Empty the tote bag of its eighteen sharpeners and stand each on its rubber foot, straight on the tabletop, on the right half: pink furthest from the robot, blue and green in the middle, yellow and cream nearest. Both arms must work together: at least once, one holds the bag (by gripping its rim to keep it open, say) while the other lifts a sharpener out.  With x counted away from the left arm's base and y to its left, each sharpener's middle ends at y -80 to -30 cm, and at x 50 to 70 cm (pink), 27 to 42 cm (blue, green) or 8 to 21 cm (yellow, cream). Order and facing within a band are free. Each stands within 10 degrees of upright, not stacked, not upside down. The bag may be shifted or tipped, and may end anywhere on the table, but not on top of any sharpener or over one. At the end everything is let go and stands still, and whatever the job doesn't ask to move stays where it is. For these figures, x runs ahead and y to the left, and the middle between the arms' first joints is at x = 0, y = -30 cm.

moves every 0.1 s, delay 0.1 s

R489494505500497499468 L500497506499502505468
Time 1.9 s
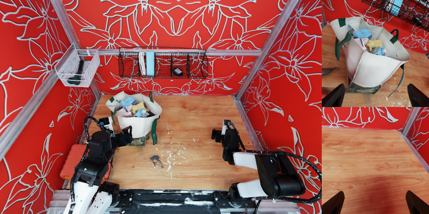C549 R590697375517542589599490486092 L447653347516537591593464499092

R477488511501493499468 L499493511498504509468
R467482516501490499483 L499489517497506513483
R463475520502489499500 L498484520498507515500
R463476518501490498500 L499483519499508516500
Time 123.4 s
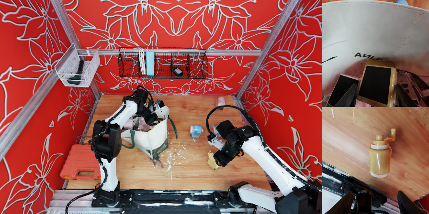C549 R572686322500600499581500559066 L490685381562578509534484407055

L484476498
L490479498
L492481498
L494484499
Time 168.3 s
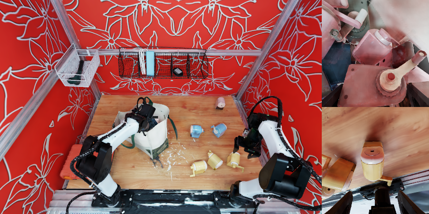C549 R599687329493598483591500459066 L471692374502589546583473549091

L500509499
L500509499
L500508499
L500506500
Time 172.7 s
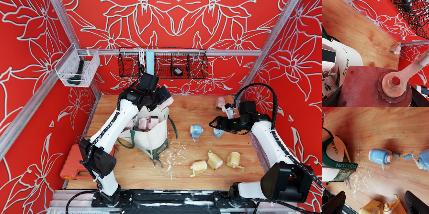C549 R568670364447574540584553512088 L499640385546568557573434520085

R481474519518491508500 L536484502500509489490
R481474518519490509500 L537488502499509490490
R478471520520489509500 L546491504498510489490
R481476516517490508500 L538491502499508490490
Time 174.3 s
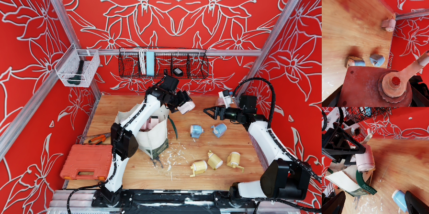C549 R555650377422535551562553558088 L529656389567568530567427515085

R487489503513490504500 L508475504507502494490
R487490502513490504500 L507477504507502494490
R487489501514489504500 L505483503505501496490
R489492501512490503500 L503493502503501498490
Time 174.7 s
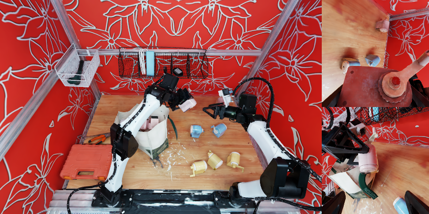C549 R554647378418528550557550565088 L530651390570564532564424510085

R490494501509492502500 L501497500
R492496500507494502500
R493497500506495502500
R493498500506495501500
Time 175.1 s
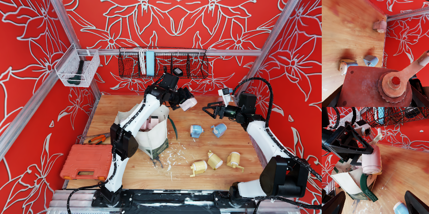C549 R553646378416525548554548570088 L531650390571562532563423509085

R493499500505495501500
R494499500504496501500
R497500500503497501500
hold
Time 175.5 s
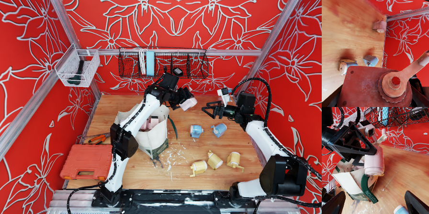C549 R551645378414522546551546573088 L531650390571562532563423508085

hold
hold
hold
hold
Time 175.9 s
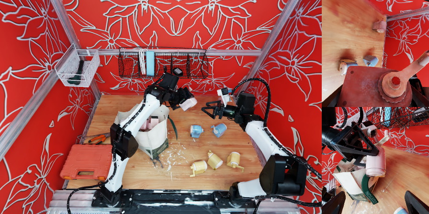C549 R551645378413521545549544575088 L531650390571562532563423508085

hold
R494502504499501499500
R487503507
R477505513498501498500
R472505518498502498500
R472503522499503498500
R474498524501505499500
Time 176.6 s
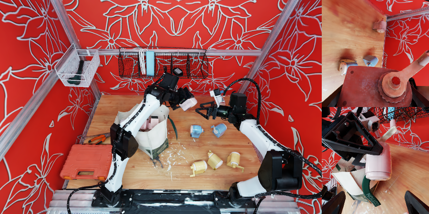C549 R542650379412524540547547575088 L531650390571562532563423508085

R477493524503505500500
R479491523504506500500
R485490521504506500500
R489489518504506500500
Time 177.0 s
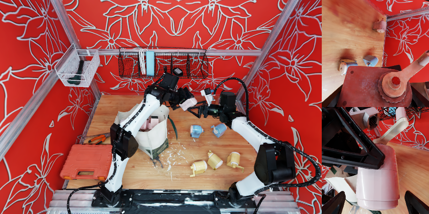C549 R534653384412525540547547575088 L531650390571562532563423508085

R495487515503505501500
R499487512503504501500
R501487510503504501460
R501487508503504500460
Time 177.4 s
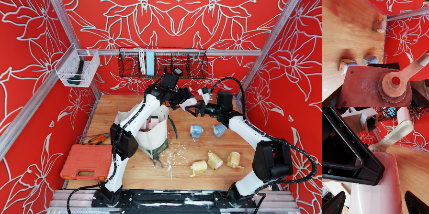C549 R531653386412525541548546575079 L531650390571562532563423508085

R501488508503504500460
R501488507502503500460
R501488507502503500460
R500489506502503501460 L500503499
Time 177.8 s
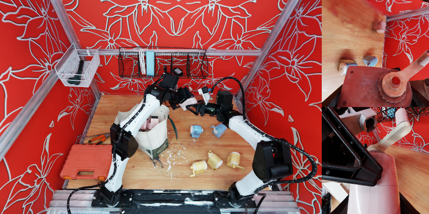C549 R531652386413525542549545575057 L531649390572562533563423508085

R501491505501503501490 L500504498499500500514
R501493504 L500505497498500501507
R501493503 L500505497498500501506
R500495500 L499505497
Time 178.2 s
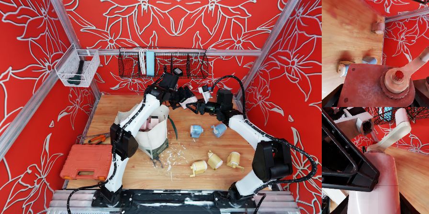C549 R532651388414525545551546572057 L531648391572561534562422507091

R499496498503498500490 L498505497497500501500
R499497497503498500490 L497505498497500501500
R499497497503498500490 L490499495497500501500
R499497498503498500490 L483493491
R499497498503498500490 L472486486
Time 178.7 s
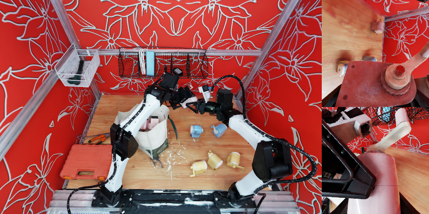C549 R532651388414525545552547572057 L532648390572561533562422507091

R500498498502498500490 L465480483499501502500
R512504502500503499490 L456486487503505505485
R524510506497507498490 L454496490507509509485
R535519512494512497490 L453508492509512511492
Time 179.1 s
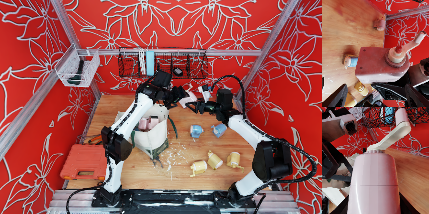C549 R532650389414524546551544573057 L521643385571563532564424506081

R540526515490515496490 L455514494510514513500
R536531513489515495490 L460512495511514511500
R533537513486515495490 L459507497512514510500
R531543513485515494490 L458504497513514509500
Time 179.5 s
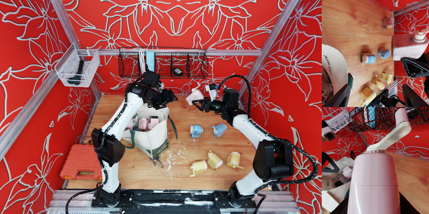C549 R543652394421526556561544566057 L507647383567568529573431494077

R532548515483515494490 L455502498513514510500
R524544511484512495490 L468501498510511507500
R525547513483512494490 L472510496508512508500
R527546514484513493490 L473520493506514509500
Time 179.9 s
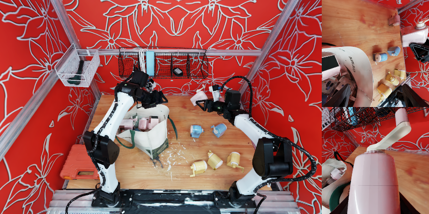C549 R550659398429534562570547554057 L494648383564571530577439481077

R529544517485514493490 L470526493505515510500
R533545519485515492490 L474531492503515510500
R533544520486515491490 L480535488502517509500
R532543519486515490490 L487535485501517508500
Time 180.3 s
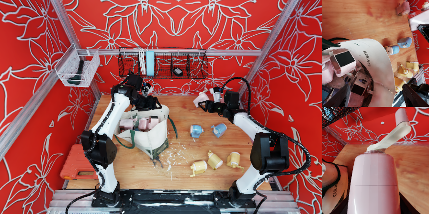C549 R557668404439544566578547541057 L486657381560577524580447470077

R532544520487515489490 L490535483501517507500
R532545521487515487490 L492533484500516506500
R531544519487514487490 L493529485500515505500
R531543521488514486490 L495527485500514504500
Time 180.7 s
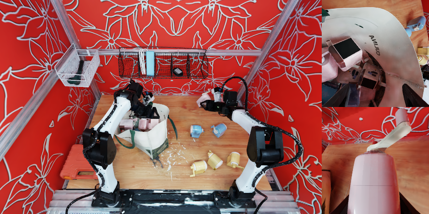C549 R564677411452554569587542527057 L483670375556582512578452459077

R532543522489514485490 L495529483499514504500
R530540521490513485490 L496527484499512504500
R527538524492513483490 L497522486500512503500
R525537527494513481490 L497519489500511502500
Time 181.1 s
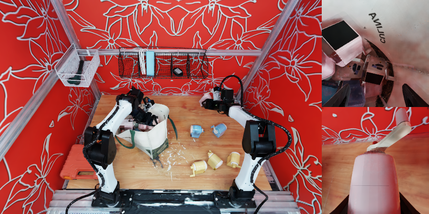C549 R571685420467563571594532515057 L482679369554584502574454452077

R521531523495511483490 L498514492501509502500
R515528526498510482490 L499509496501506501500
R510524530500509480490 L500505499501504501500
R507520524500507484490 L500502501
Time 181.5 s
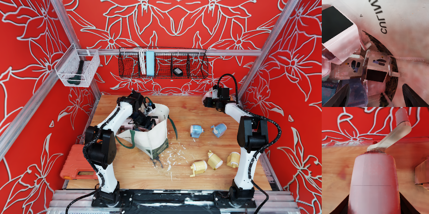C549 R577691430484566573598516506057 L481683366553585498571454447077

R506523518500507487490 L500502501
R508527513500506489490 L500502501
R509529510500506492490 L500502501
R506531506499504494490 L500502501
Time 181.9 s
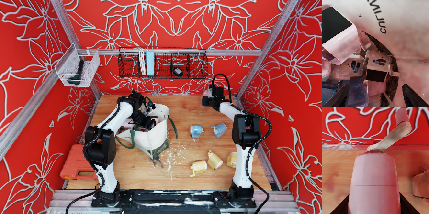C549 R577695437494565576600505503057 L481683366552585498571455446077

R505524501498503496490 L500502501
R504519499498503497490 L500502501
R503517497497503497490
R503519496496503498490
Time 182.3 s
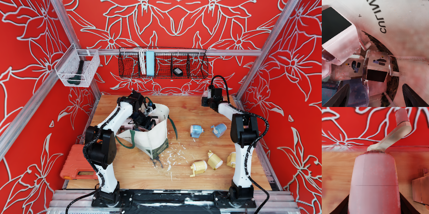C549 R577697439496563577600503502057 L481683366552585498571455445077

R502520495495502498490
R502520495495502498490
R502522495495502498490
R502522495496502499490
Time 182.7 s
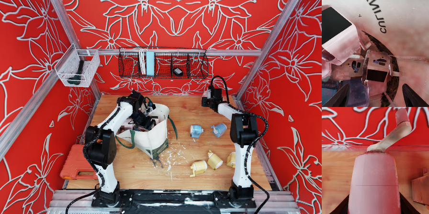C549 R578699439498564577600502501057 L481683366552585498571455445077

R501521495497501499490
R501520497
R501516498
R501512499
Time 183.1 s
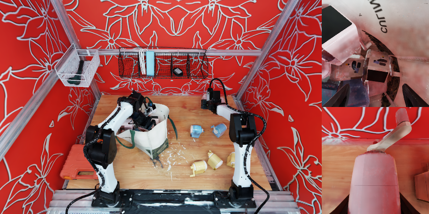C549 R578704438499566575600501500057 L481684366552585497571455445077

R500507499500500500515
R500504499500500500515
R500503499500500500514
R500507496
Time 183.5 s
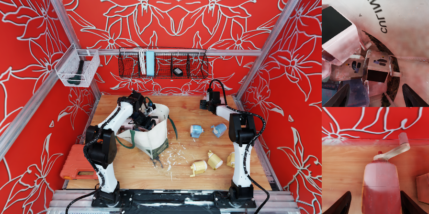C549 R578705439499564577600501500071 L481684366552585497571455445077

R501509494497500500500
R501510494496500500500
R501504492497500500500
R501498491
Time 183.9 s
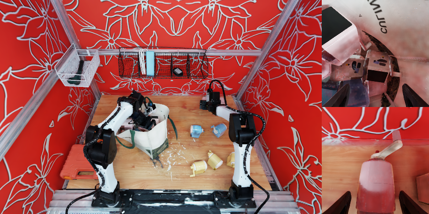C549 R578706438499564576600501500071 L481684366552585497571455445077

R501488486
R500474483
R500460483
R500452487
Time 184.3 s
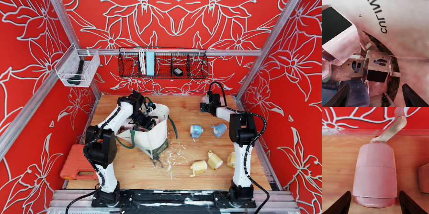C549 R578708434499568573600501500071 L481684366552585497571455445077

R500456490
R500468489
R500481489
R500484489
